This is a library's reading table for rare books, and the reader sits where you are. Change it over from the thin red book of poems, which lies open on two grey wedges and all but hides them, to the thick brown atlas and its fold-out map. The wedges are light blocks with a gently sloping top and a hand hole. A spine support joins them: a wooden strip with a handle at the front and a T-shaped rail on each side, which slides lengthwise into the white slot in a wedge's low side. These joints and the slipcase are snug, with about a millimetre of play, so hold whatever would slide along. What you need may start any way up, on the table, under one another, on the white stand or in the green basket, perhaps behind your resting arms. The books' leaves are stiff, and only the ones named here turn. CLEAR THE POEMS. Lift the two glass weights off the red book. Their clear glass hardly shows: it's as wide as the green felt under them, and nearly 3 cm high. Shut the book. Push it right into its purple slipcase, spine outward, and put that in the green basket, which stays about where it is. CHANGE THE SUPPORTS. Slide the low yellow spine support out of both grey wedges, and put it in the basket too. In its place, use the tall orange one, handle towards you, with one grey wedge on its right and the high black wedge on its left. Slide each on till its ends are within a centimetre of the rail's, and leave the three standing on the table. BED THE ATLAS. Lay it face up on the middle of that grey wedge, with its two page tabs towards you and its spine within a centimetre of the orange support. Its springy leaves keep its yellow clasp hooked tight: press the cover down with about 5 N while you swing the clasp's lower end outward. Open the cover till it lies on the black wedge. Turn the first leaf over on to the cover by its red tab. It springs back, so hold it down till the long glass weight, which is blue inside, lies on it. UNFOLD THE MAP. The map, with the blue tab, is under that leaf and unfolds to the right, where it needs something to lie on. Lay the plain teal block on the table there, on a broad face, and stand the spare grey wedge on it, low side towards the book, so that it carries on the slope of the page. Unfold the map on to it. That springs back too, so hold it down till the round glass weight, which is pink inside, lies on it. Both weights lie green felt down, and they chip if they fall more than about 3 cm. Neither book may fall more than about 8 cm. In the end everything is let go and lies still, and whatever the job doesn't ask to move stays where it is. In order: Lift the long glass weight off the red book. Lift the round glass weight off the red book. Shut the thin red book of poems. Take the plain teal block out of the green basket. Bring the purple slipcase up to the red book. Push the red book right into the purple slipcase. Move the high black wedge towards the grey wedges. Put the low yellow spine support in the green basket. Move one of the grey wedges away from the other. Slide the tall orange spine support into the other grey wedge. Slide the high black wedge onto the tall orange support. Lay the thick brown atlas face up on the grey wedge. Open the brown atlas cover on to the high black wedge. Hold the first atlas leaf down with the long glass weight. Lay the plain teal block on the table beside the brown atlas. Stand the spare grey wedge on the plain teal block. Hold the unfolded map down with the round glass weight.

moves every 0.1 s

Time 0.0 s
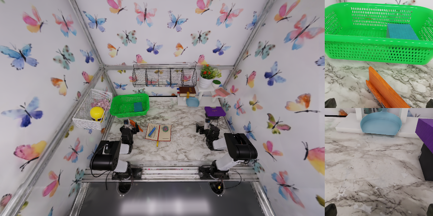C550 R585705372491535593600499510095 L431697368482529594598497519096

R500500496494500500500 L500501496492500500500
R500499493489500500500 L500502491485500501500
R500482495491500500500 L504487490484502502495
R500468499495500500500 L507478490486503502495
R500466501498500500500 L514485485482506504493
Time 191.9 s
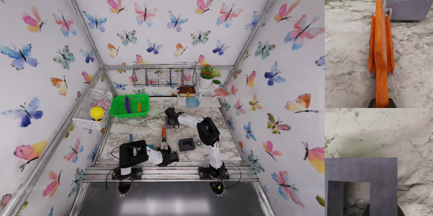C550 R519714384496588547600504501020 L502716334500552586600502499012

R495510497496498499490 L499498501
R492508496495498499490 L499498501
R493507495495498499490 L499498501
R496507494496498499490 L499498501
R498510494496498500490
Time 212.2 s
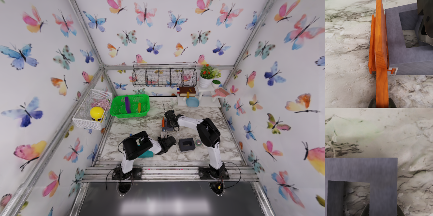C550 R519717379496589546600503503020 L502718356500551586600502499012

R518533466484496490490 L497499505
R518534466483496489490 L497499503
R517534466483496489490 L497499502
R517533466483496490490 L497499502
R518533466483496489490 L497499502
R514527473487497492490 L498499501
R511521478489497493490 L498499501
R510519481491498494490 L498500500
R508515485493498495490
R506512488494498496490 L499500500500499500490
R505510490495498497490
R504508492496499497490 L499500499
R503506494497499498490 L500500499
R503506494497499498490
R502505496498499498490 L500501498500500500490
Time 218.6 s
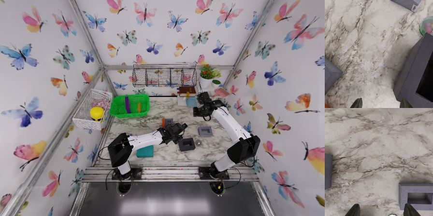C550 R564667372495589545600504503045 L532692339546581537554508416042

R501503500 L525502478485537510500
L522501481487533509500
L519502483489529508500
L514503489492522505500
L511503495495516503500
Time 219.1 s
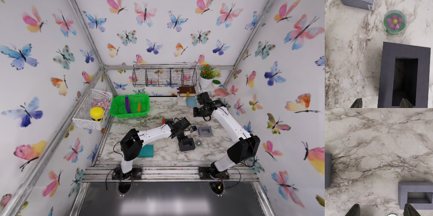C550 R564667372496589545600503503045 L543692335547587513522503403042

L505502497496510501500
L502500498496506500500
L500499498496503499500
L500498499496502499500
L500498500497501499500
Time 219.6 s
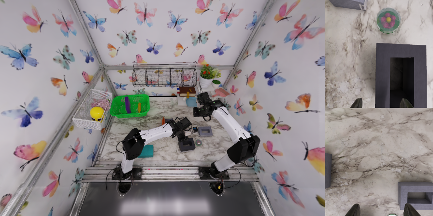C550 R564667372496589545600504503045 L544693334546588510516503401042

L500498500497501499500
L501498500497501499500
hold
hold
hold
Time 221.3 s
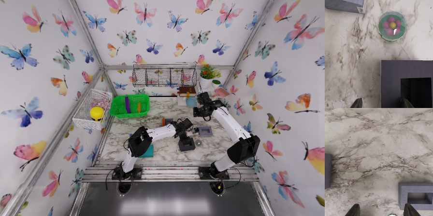C550 R564667372496589545600504503045 L549702337548587508516500401042

L508510499
L507509499
L506509499
L504511498500499501500
L503512496
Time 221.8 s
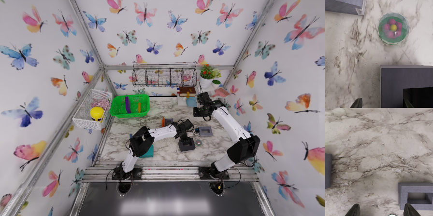C550 R564667372496589545600504503045 L551705337548587508516500401042

L501512496
L502508496
L502505497
L501505496
L501506496
L501506496
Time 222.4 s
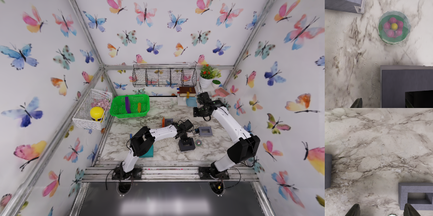C550 R564667372496589545600504503045 L551706337548587508516500401042

L501506496
L500505496
L499504498500499501490
L499502500500499501490
L500500501500500501494
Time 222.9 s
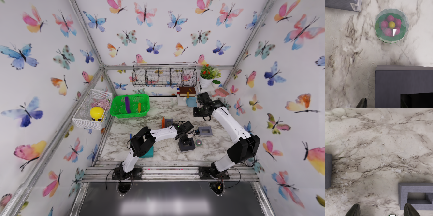C550 R564667372496589545600504503045 L551707336547588508516500401032

hold
hold
L500497501
L500496501500500500467
L501496501500500500467
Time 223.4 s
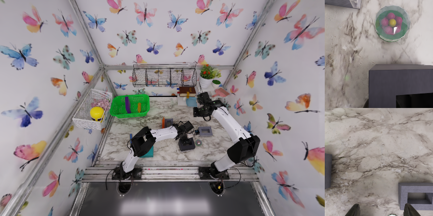C550 R564667372496589545600504503045 L551708336546588508517500401020

L501497501500500499480
L502497501501500499480
L502497501501500499480
L501497501
L502497501
L502497501
L502497501
L502497501
L502497501
L501498500
L501498500
hold
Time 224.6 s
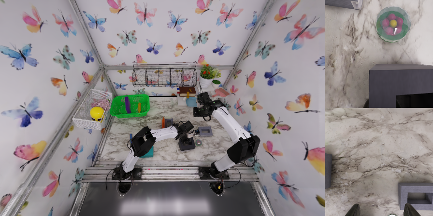C550 R564667372496589545600504503045 L551708336546588508517500401020

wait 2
L497490499499500501490
L493481498498499503490
L485476505499494503490
L476474512499490503490
L460474524499481502490
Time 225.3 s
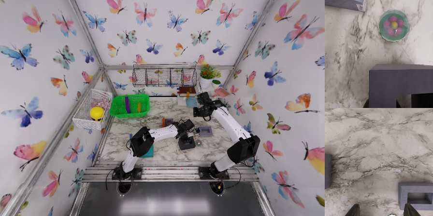C550 R564667372496589545600504503045 L551704337545589509518501402020

L449472536500474501490
L440472544500469501490
L437475544499467502490
L439477541498468502490
L440478539498468502490
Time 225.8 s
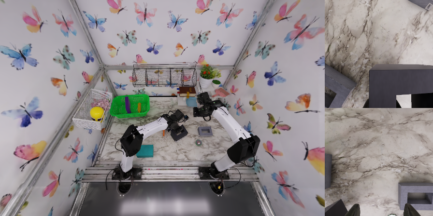C550 R564667372496589545600504503045 L533692354540588525550502414020

R500499504501500500500 L439479538498468502490
R500499508503501500500 L438477538498467502490
R488506507509502500500 L439473539499467501490
R475513504514503500500 L440470539500467500490
R460521494517504501500 L440469538500468500490
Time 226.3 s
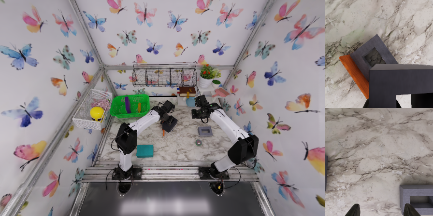C550 R561674371499588548600500503045 L510685373525589538582501443020

R449515490522504503500 L439471536500468501490
R447511490524506506500 L439473536499468501490
R448510490525508507500 L440480536498467502490
R448511490524509508500 L445490536497469502490
R448512489523509508500 L449500535496471502490
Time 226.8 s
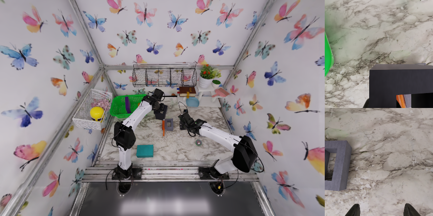C550 R541686361498578562600498506045 L492671390513586549597500475020

R448514489522508508495 L459516532497476501490
R448520488521508507495 L467525531500480499490
R447523487520508507500 L478542521501486499490
R446521486519508507500 L487554517502491499490
R448520485518507507500 L491558508500494501490
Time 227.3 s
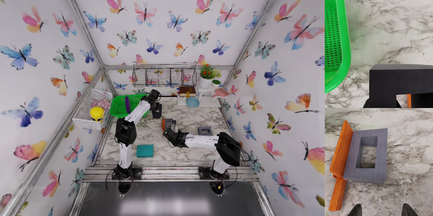C550 R518701351497563577600498505041 L481684399503587549600499496020

R451521484517507506500 L493547505500496500490
R456516487515506507500 L492532504501496501490
R461513489513505506500 L491526500499497502490
R473509491510504505500 L491518500498497502490
R481509492507503503500 L491513500498497502490
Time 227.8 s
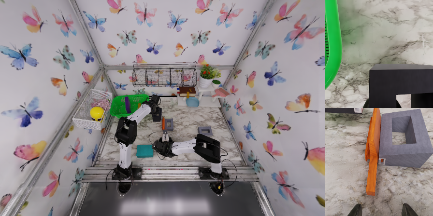C550 R503712344498554584600497504041 L481693398502588548600500496020

R489503496505502502500 L491511500499497502490
R493499499504502502500 L491511500498497502490
R495495501503502502500 L491511499498497502490
R495494501503502502500 L491511499498497502490
R495495500503502502500 L491510499498497502490
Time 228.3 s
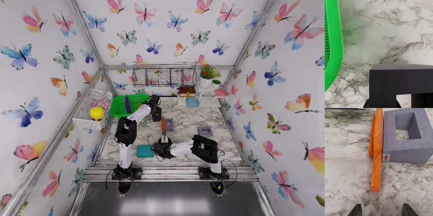C550 R502713343498553585600497504041 L480694399502587548600500497020

R496496500503502502500 L493509499498498502490
R497498499 L496505500
L499503499
hold
hold
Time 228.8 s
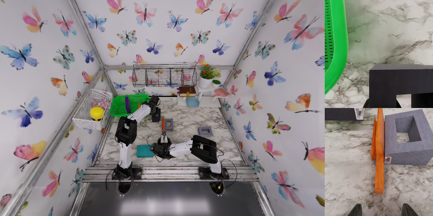C550 R501712344499550587600499502041 L478696399499588547600501499020

hold
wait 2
R495502506500501502500
R490504513500503504500
R491508518500502504500
R495510519500502504500
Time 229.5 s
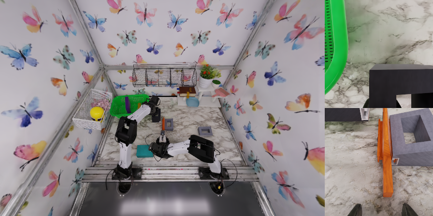C550 R498713345499550587600501501041 L478696399499588547600501499020

R501509520
R500509519
R499509517
R498509515
R498508512498497500500
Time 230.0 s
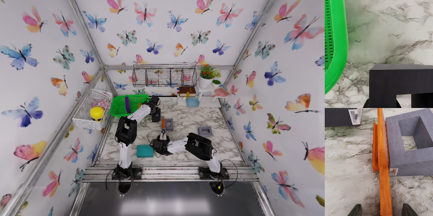C550 R499716352501548588600502498041 L478696399499588547600501499020

R498508510498497500500
R499508509498498500500
R499507507498498500500
R501508507497498499500
R501508507497498499500
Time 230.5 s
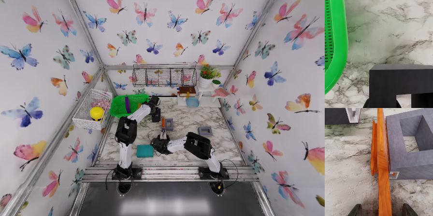C550 R499718354501549587600500498041 L478696399499588547600501499020

R501507506497498499500
R500506505
R499504504
R498503503498498501489
R498503503498499502489
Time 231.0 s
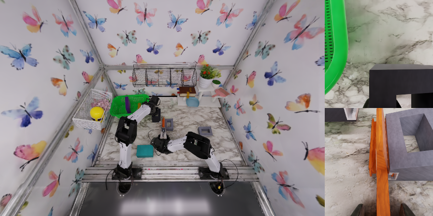C550 R500719355502550587600499499034 L478696399499588547600501499020

R499503503499499501494
R499502502
hold
hold
R501501499500500500493
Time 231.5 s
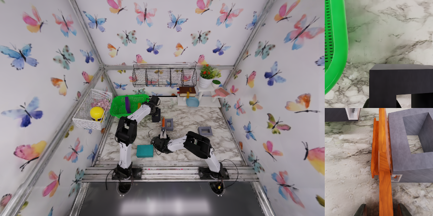C550 R499720355500550586600500500031 L478696399499588547600501499020

R501501499500500500493
hold
R502501499
R502501499
R502501499
R502501499499500500475
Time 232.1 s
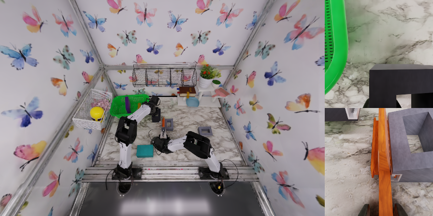C550 R499720355500550586600500500025 L478696399499588547600501499020

R501500500500500500475
R500500500500500500488
R500499500500500500488
R500499500500500500488
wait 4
R502495499499500499490
R503491499499500498490
R504490496499501497490
R505489494499501497490
R505489487499501497490
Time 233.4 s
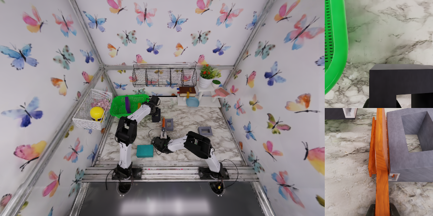C550 R501720355501551586600498499012 L478696399499588547600501499020

R505490482
R503490476
R502490474
R502490473
R502489474502501499490
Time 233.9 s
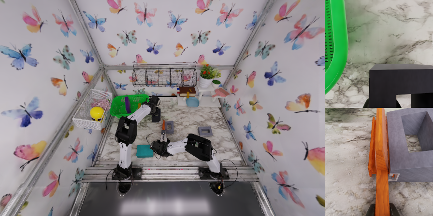C550 R501719347502552585600496500012 L478696399499588547600501499020

R503489475
R502488475
R502487476
R502486476
R500485477
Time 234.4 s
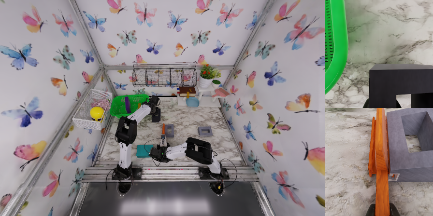C550 R501719339503552585600495500012 L478696399499588547600501499020

R498484477502501502490
R497485481502501503490
R496485485502501504490
R495487492503501506490 L500499500
R493490496503501506490 L500498499
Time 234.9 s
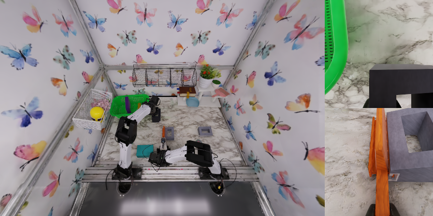C550 R501719332503552585600495500012 L478696399499588547600501499020

R494492498503501505490 L507502500498500500490
R495494498502500504490 L514506500497501499490
R495494498502500503490 L517510503497502499490
R496494498502500502490 L519517505
R497494498 L516524501498501499490
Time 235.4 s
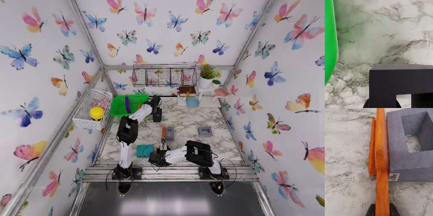C550 R500719332502552585600497500012 L482698399500589546600501497020

R497494498502500502490 L511525498
R496494498502500502490 L508518499
R496494498502500502490 L505517498
R497494498 L504515498
R497494499 L503514497
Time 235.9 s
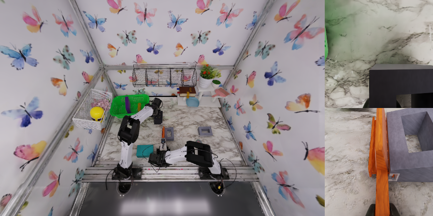C550 R500719331501552585600498500012 L483704397500590544600501497020

R498494501 L503511495
R499494502 L504505496
R499494502 L504501498501500499490
R499494502 L503497497
R499494502 L503495496
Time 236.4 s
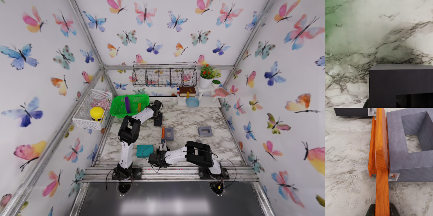C550 R499719331501552585600499500012 L483708395500591542600502497020

R500495502 L503495495
R501496502 L503495495
R501497501 L502495497
R501497501 L502495499
R500498501 L502495499
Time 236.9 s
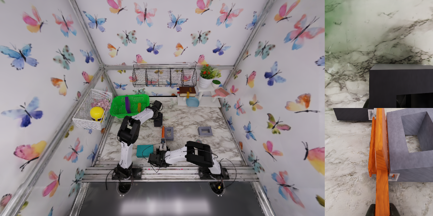C550 R499718331501551586600499500012 L483708394500590543600502496020

L502495499
L501495499
L501495500
L501496501
L500498501
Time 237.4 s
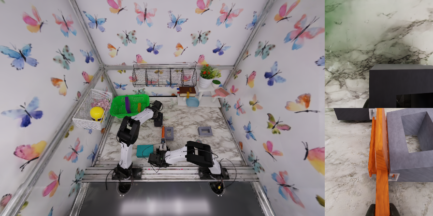C550 R499718331501551586600499500012 L483707393500590544600501497020

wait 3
L500502498499500500490
L500503495
L500503495
L501502494
L502500495499500500490
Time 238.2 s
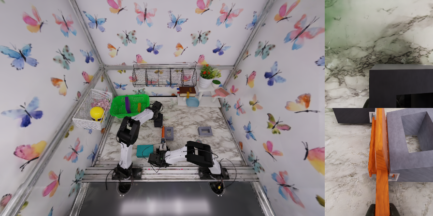C550 R499718331501551586600499500012 L483708392500590543600501497020

L503499495
L503498495
L501499496
L500500496
L498501497
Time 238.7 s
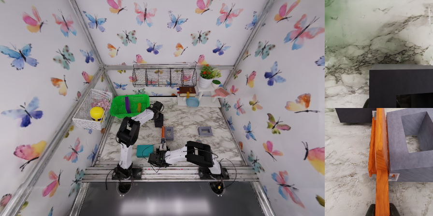C550 R499718331501551586600499500012 L485707391501590544600500497020

L498502497
L498501497
L498501497
L498501497
L498501498
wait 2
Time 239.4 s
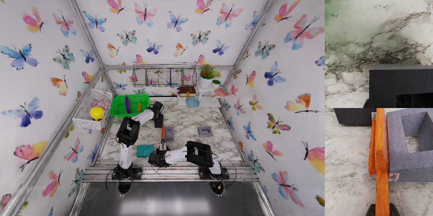C550 R499718331501551586600499500012 L484707390501591542600501497020

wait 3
L500501498
L500502496
L500502495
L501500497
L502500497
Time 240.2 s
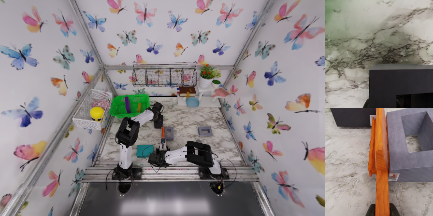C550 R499718331501551586600499500012 L484707389500591542600502498020

L502500496
L502501495
L502501494
L502500495
L501499495498502500490
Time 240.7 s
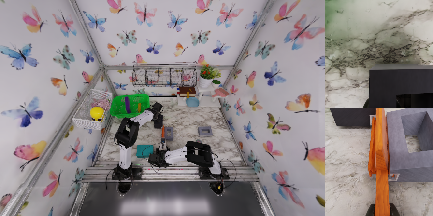C550 R499718331501551586600499500012 L483707388499590544600501499020

L503498496498502500490
L504497496498502500490
L506499497
L508500497499502499490
L508503497
L508506497499502498490
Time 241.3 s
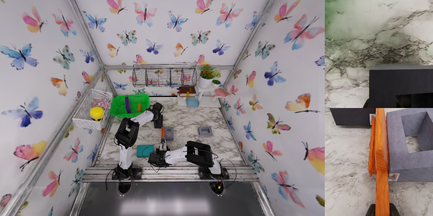C550 R499718331501551586600499500012 L483706388499589545600502499020

L505508496498502498490
L503509495497502498490
L499506494497502499490
L496503494496502500490
L496499495497502500490
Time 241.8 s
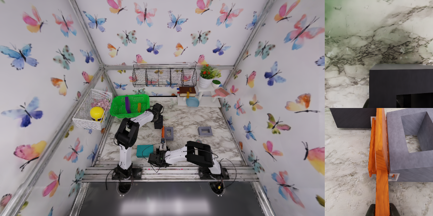C550 R499718331501551586600499500012 L484707387499590544600501498020

L497496495497502500490
L502496496498502500490
L505498497499502499490
L505501497
L503502498
L503503495
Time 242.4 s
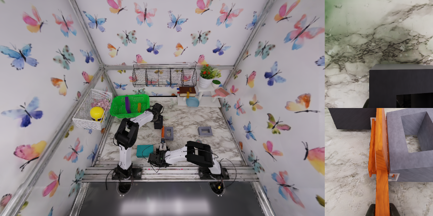C550 R499718331500551586600499500012 L483707386500590543600502498020

L502503492
L502502492
L502501492
L502500493
L502500495
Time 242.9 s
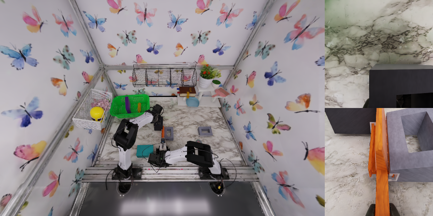C550 R499718331501551586600499500012 L484707383500590543600501497020

L502500498
hold
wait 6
R501502499500500500505 L501502499501500500505
R501504499 L501504499
R501506500 L501505499502500500500
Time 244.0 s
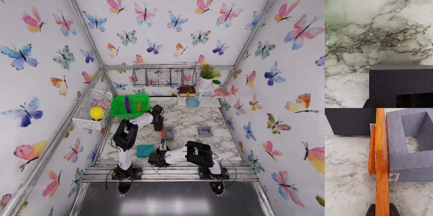C550 R499718331501551586600498500012 L484707382500590543600501497020

R500508500 L500506500503500500500
R500508500 L497511496501500501500
R499508500 L495516492498500503500
R500507501 L490525484492501507500
R500507501 L485536475486501510500
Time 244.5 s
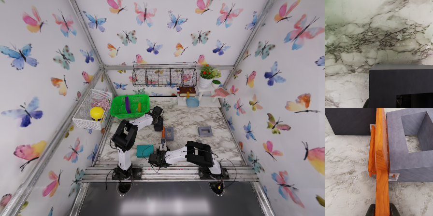C550 R499719331501552585600498500012 L484708382502589546600500496020

R500507505 L483538472484504510500
R501506508 L482540470482506511500
R502505515503501500500 L483538470482506510500
R503504521503502499500 L484537469482505509500
R504503527503502498500 L485536468482504509500
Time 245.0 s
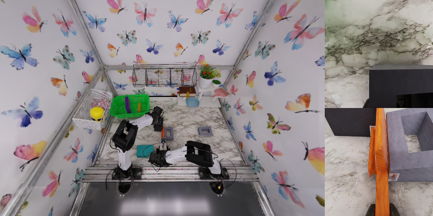C550 R499719333500552586600500500012 L484708382501588547600502494020

R505502531503503498500 L485536467481504509500
R506502532503503498500 L485536466481503509500
R506502532503503498500 L485536466480503509500
R505503532503502499500 L485536466481503509500
R505503533503503499500 L486536464480504509500
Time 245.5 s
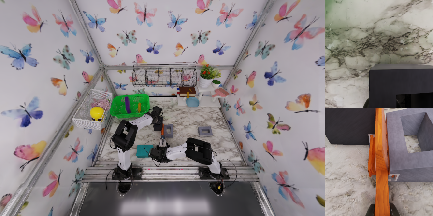C550 R499719338500551586600499501012 L483708383501588548600501497020

R506503530503503500500 L488536462479504509500
R506502530502504500500 L489538459478505509500
R506501530502504501500 L489539457477506510500
R506501530502504501500 L490540456476506509500
R505501529502504502500 L490541454475507510500
